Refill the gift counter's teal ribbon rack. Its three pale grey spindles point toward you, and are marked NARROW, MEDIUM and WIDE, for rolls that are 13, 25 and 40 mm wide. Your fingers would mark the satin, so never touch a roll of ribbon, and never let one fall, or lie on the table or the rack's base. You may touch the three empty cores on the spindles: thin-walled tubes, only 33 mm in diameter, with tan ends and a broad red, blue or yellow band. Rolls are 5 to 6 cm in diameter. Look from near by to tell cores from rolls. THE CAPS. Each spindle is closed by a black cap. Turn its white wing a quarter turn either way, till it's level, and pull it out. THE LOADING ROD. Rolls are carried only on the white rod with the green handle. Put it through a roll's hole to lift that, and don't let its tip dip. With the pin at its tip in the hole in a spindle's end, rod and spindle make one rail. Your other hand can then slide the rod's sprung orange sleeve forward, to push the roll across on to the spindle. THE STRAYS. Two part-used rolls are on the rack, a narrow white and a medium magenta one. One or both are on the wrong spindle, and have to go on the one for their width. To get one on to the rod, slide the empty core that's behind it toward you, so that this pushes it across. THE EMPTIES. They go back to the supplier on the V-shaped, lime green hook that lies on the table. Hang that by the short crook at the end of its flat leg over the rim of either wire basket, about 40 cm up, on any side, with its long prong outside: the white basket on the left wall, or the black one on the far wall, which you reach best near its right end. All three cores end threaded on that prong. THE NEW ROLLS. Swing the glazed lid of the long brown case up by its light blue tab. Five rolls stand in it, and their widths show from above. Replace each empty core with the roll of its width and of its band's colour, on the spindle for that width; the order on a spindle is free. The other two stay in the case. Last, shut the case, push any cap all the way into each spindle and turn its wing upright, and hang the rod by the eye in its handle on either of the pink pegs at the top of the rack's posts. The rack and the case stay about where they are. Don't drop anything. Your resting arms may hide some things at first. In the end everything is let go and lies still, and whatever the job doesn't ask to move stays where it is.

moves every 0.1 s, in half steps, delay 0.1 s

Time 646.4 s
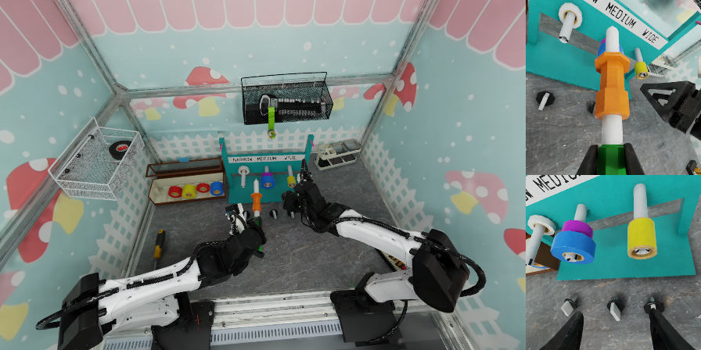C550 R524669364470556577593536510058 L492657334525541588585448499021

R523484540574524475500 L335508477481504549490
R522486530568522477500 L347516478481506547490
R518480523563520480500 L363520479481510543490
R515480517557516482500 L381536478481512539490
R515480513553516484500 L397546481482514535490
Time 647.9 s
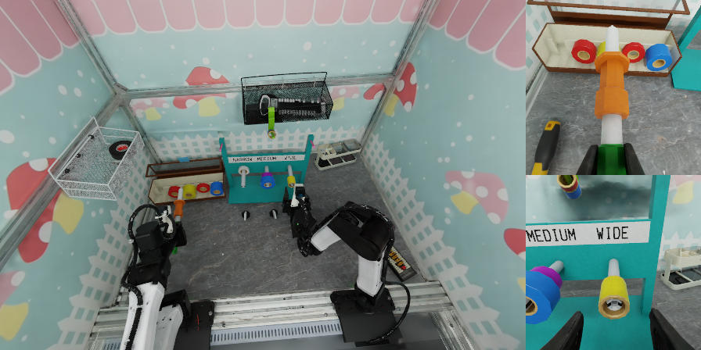C550 R529672376497497600600505503058 L420674337488555583599498516021

R503516490494498494500 L493576518500508504490
R498510494496498496500 L501574518498506500490
R496506496 L511568515496506496490
R496504496 L513562513496504494490
R496504496 L516554503496504494490
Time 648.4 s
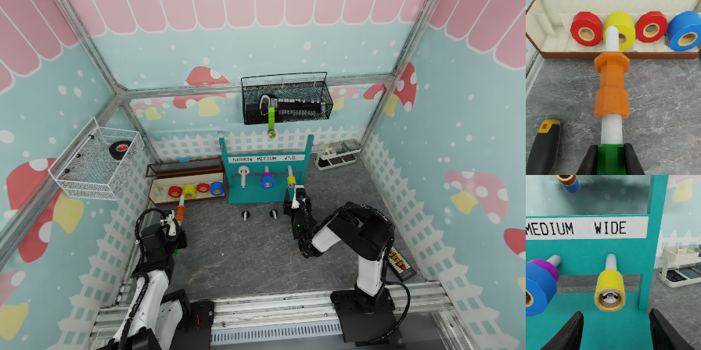C550 R530674375497498600600502503058 L415689340486559579599503515021

R496502498 L516552495497504492490
L519540489497502492490
L521532485497502492490
R498496500 L521526483497504492490
R500496500 L521528481497502492490
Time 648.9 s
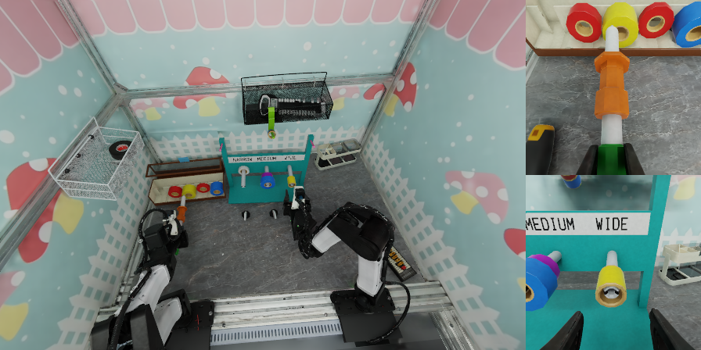C550 R530675375496499600600501504058 L415693342486559580599504515021

R500496500 L521530479495502492490
R500496500 L523532480493502489490
R498496500 L517526481493502491490
R500496500 L511514489497500492490
R500496500 L509510493498500494490
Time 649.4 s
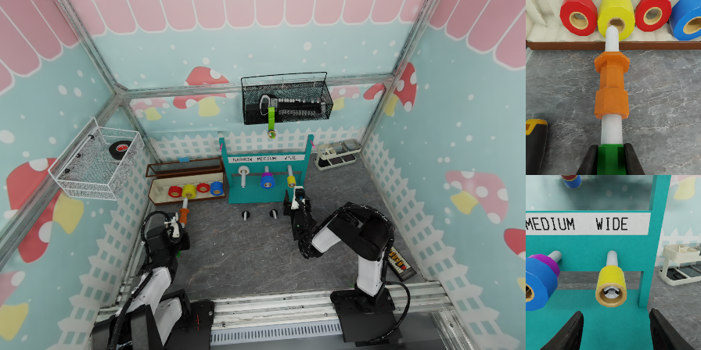C550 R530675375496499600600501504058 L416695341487560579599503514021

R500496500 L506508494
R500496500 L504508496
R500496500 L502502498
R500496500
hold
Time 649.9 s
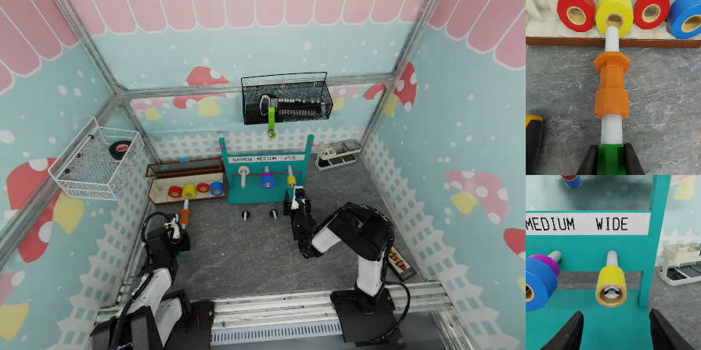C550 R530675375496499600600501504058 L417696340489560579599500514021

hold
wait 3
R499500516 L499502508
R496500530500500498500 L499504514
R495500546 L499506520
R494504556 L496498528
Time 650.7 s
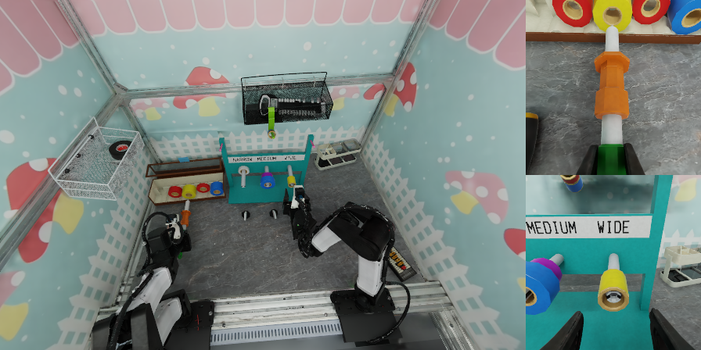C550 R529673376496498600600503504058 L418698340490562577599500513021

R496516552496500496500 L492488532506500502490
R497526546492500493500 L488482533508498505490
R496530530492498493500 L486476531510498505490
R497528520492498493500 L488472529512498505490
R497528512494500494500 L488472525510498505490
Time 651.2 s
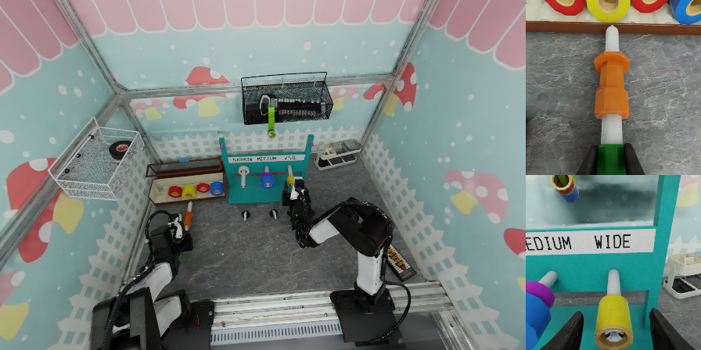C550 R529670383496496600600504504058 L418701341492565576599499512021

R497528512494500496500 L488474523510498505490
R499526512494502496500 L490476523508498505490
R499524512494502496500 L491478521508498505490
R501520508496502496500 L491480519508498505490
R502512506 L491486511506498502490
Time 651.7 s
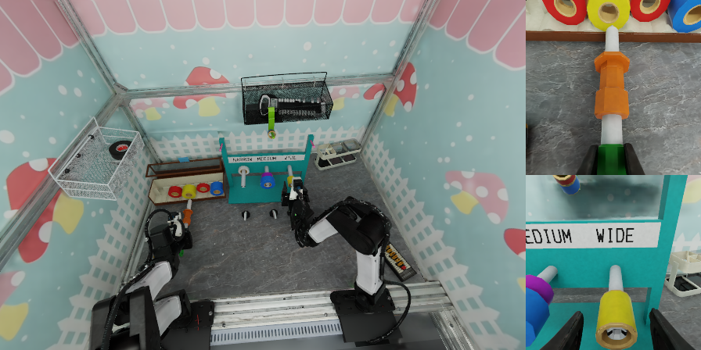C550 R528673384496498600600502504058 L418699343491563577599500512021

R502506502 L494496504
L498500500
hold
hold
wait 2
R500498500500500500464 L498500506
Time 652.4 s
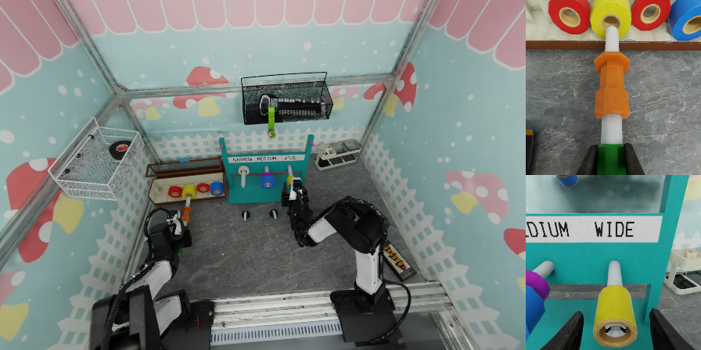C550 R528674385496499600600501504058 L417698344490561579599500512021

R500498500500500500464 L497500512
R500498500500498500481 L497498516
R500498500500498500490 L499494520
R500498500500500500490 L499494518
R500498500500500500490 L499496516
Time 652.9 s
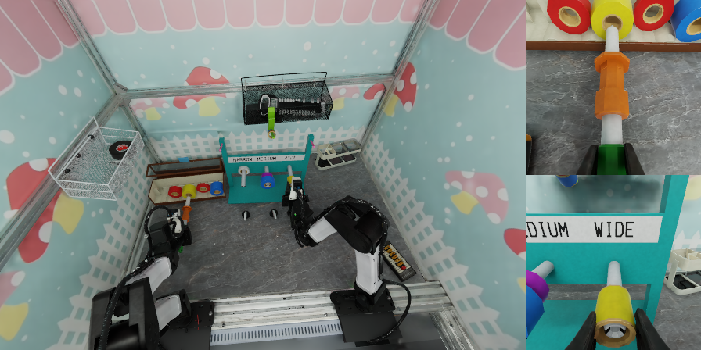C550 R529674385496499600600501504032 L417698346490562578599500513021

R501490480502500502490 L499498510
R505482460504502504490 L500498506
R506486440 L500496504
R507488428502502502490 L502498504
R506490436498502502490 L502498504
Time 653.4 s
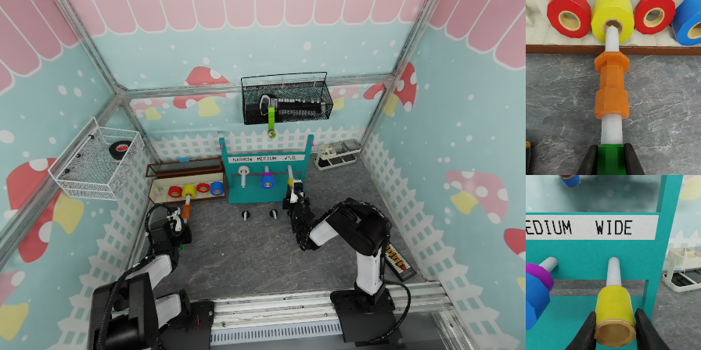C550 R529674380495499600600501505032 L416698347490561578599500513021

R506492444494504498490
R499476462488502495490
R494462474484502493490
R489440483480502495490
R481428491476502494490
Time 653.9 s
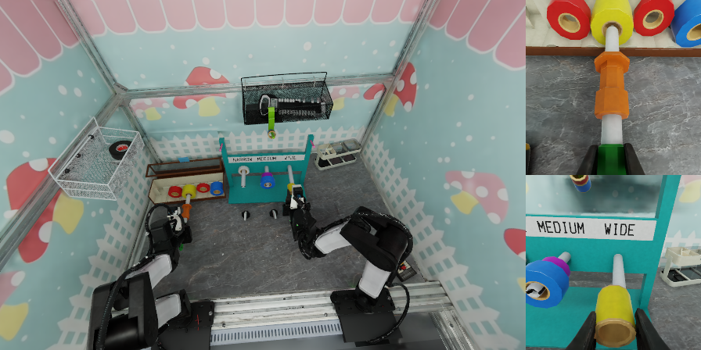C550 R528669372494504600600498506032 L416698348490561579599500513021

R474424498472502494490
R476428500469502490490
R477434508467502488490
R475436512463500485490
R475430518465500488490
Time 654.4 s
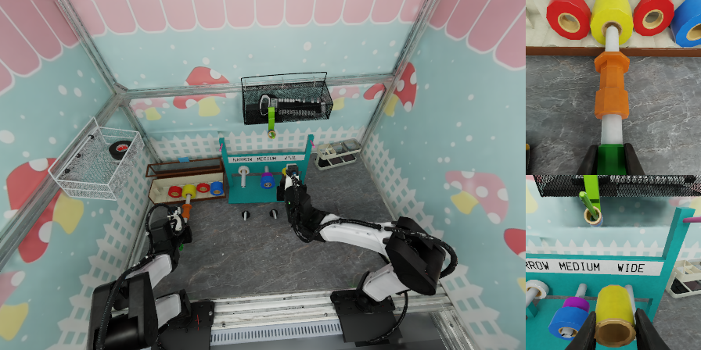C550 R520648376494514599600499507032 L416698348490561578599500513021

R474426522465498490490
R474438528467500490490
R475458536465500488490
R479474537467500488490
R484476533471500490490
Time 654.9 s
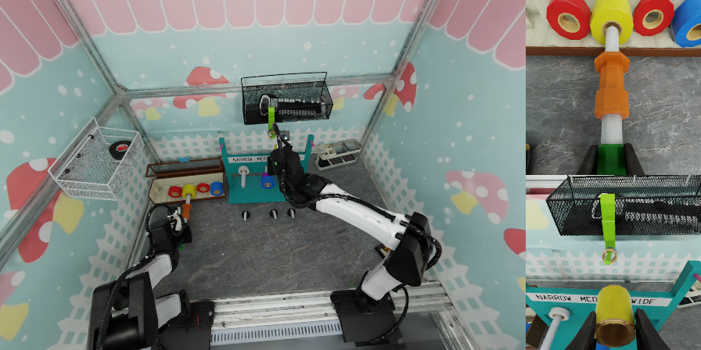C550 R512624383492526596600500508032 L417698348490561578599500513021

R488488529478500493490
R492498528484500495490
R496518530488502497490
R498528532492502497490
R498528528494502500490
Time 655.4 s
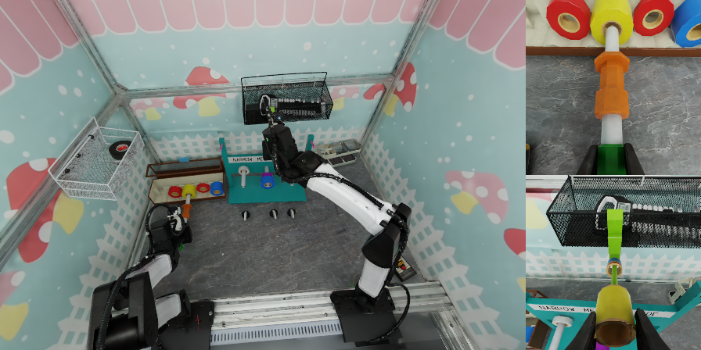C550 R509619391493534594600498508032 L417698348490561578599500513021

R501520522
R499508514
R499498508
R498494504
R498494504
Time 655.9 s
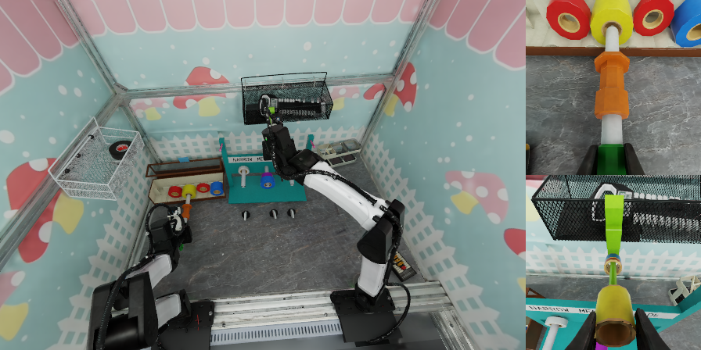C550 R509623394494537593600497508032 L417698348490561578599500513021

R498496504
R498496504
R500496502
R500498502
hold
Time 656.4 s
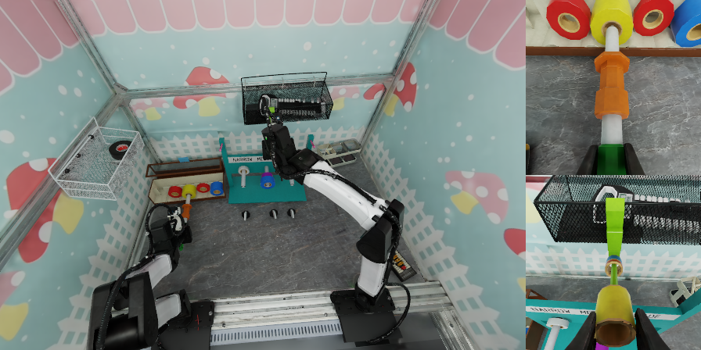C550 R509623394493536593600498508032 L417698348490561578599500513021

hold
R500502504 L500498504
R502504506 L497496508
R501506510 L497496512
R501506510 L499496512
R499506512 L500500506
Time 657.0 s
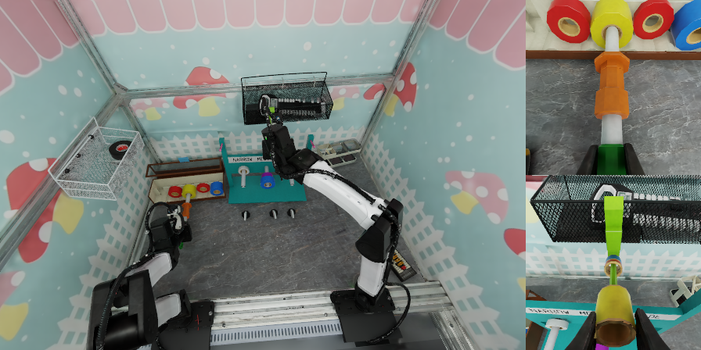C550 R509623395494536593600498507032 L416697349490561579599500513021

R497506510
R497508510
R497510510
R497508508
R498508504
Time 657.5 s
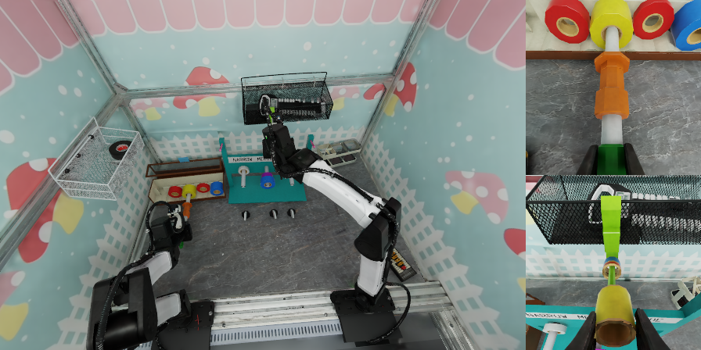C550 R510624397494536593600499506032 L416697350490561578599500512021

R496510502
R496510502
R496510502
R496510500
R498510500
R498510500
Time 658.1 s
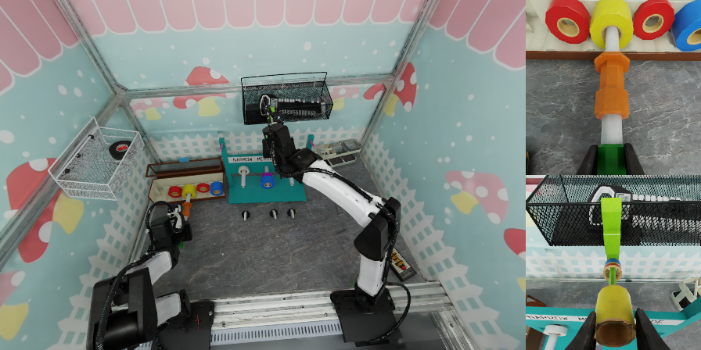C550 R509624397494535593600499507033 L416697350490561578599500513021

R500508500
hold
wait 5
R500500504 L499498516504498502490
R499502508 L496498530508498503490
R497506512 L493500542508498503490
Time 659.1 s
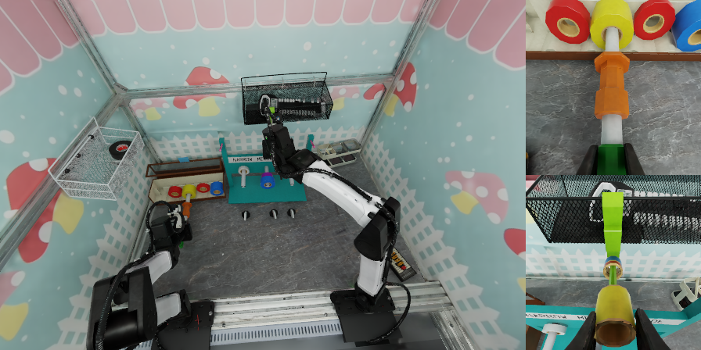C550 R509625398494536593600499507033 L416698351490561578599500513021

R497506516 L491498543510498503490
R494508524 L491498543510498503490
R494508532 L493498542510500501490
R493506538 L496498534510500501490
R493506540 L496496528510500501490
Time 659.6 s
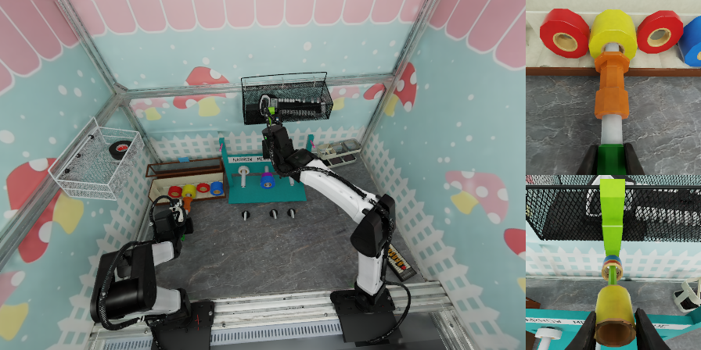C550 R509629402494537593600498507033 L415699359489559580599501513021

R493506540 L501478510514500501490
R493508542 L502460498518500503490
R495508538 L507452482516500503490
R496506532 L508450466516502503490
R497500520 L512456445510502501490
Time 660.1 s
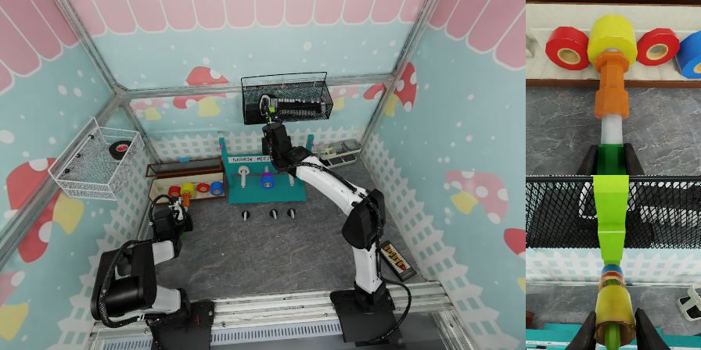C550 R509632409494536593600498507033 L414696360488555583599501514021

R495498510 L515472427
R496494504 L523480421496504496490
R498494502 L525482424494504494490
R498494502 L538488440493508491490
R498494502 L549494453491512487490
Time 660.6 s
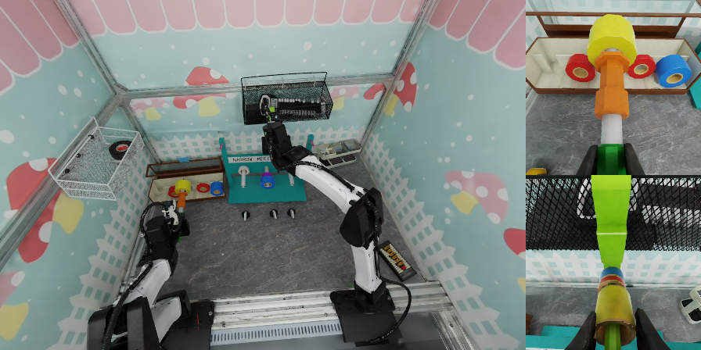C550 R509633411494536593600498507033 L417681351488544589599501513021

R498494502 L569494465489516483490
R498494500 L584484472489520479490
L590460480495522480490
L585438488499520480490
L575434491501518482490
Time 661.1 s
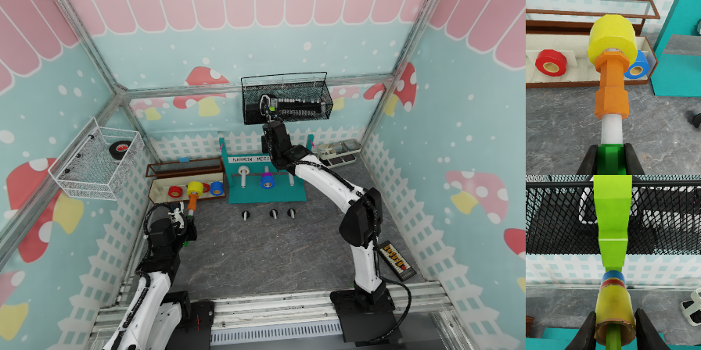C550 R508632411494536593600499507033 L429677346500548588600493503021

L567442492501516484490
L553458490499512488490
L545466491499508490490
L531472492501506492490
L520472495502504494490
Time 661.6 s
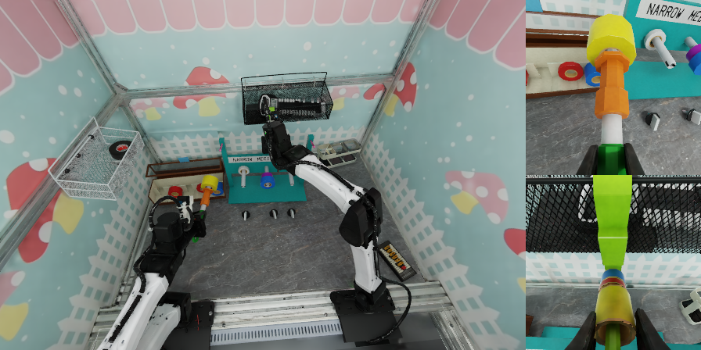C550 R508633411494536593600499507033 L444666345517546587598484489021

L508476499
L504480498
L500482500
L500484500
L500482500
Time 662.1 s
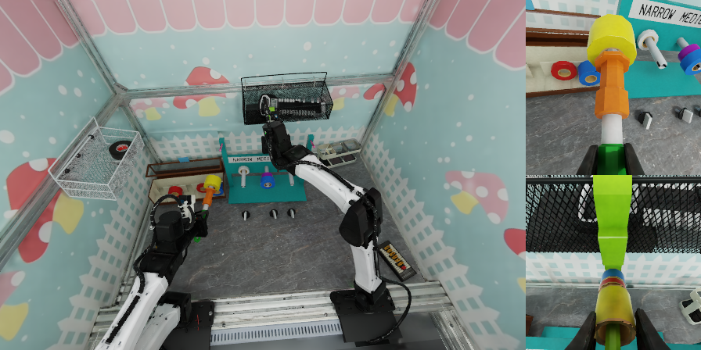C550 R508633411494536593600499507033 L446665344519547586598482488021

L500482500506498500490
L500482500
L500486502
L498494502
hold
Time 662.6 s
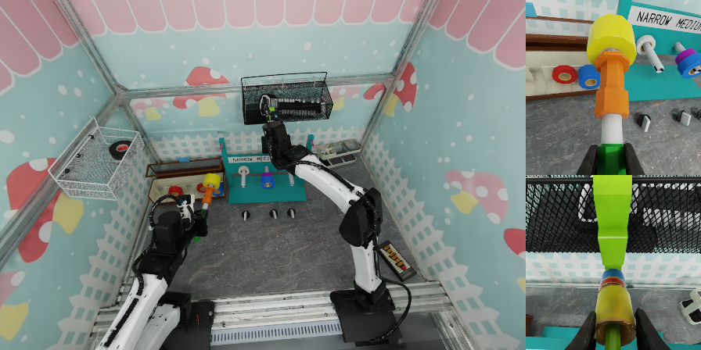C550 R508633411494536593600499507033 L446663344519545588598482488021

hold
hold
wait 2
R502500500500500500520 L509502491496496498490
R500500500500500500520 L517502481492492493490
R500500500500500500515 L536496466491490491490
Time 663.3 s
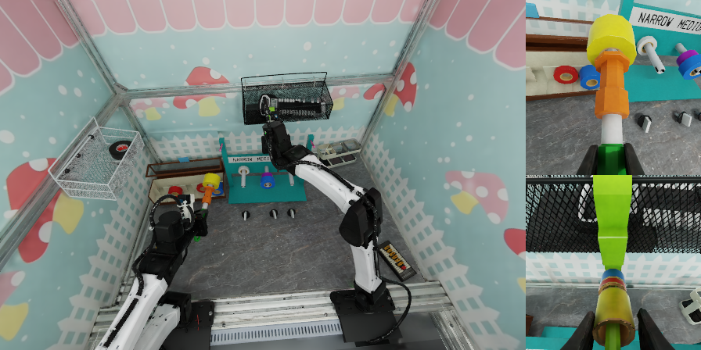C550 R508633411494536593600499507044 L447663344518545588598482489021

L545492457489486489490
L553486453489482487490
L551486455489478487490
L557492462489476487490
L560498470491474487490
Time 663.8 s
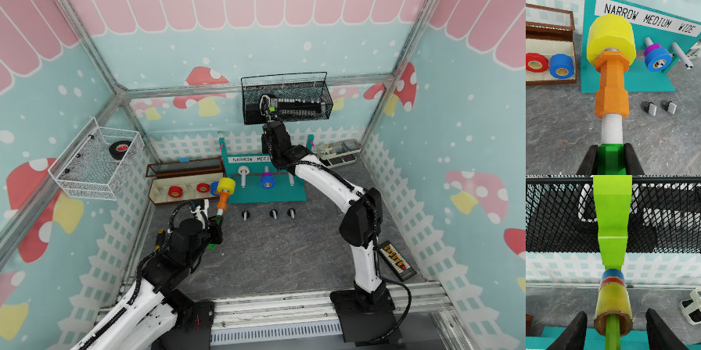C550 R508633411494536593600499507051 L462659336524546585596474487021

L569506481491472489490
L575510489493472489490
R505480478502500500500 L580514495497472490490
R511460455504502502500 L586512500501474486490
R515458433 L592510504505474484490
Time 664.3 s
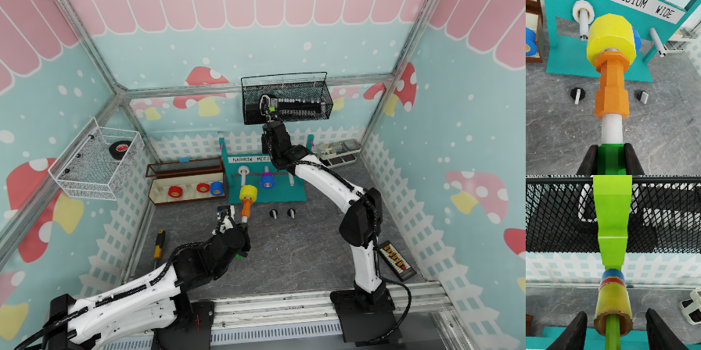C550 R509633411494536593600498507051 L486661329526551582594466491021

R518452415502502504500 L598510507507476482490
R521460403497500510500 L598516509509478483490
R527478402489500513500 L596522508511480485490
R545518397475498520500 L589530514513480485490
R555546392462494526500 L587534516513482487490
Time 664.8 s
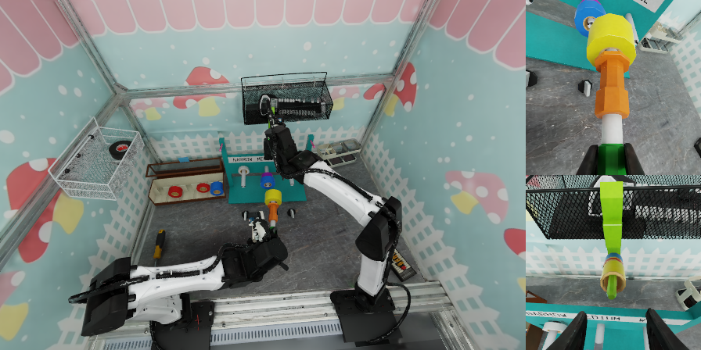C550 R511628397491538592600502509051 L511666328528548583590456495021

R564566386454490531500 L573538519513484489490
R562568384452488533500 L563538520513484491490
R564568386450490535500 L547534519513486493490
R562570384450488535500 L539532519512486497490
R560574382448486535500 L525526516510488501490
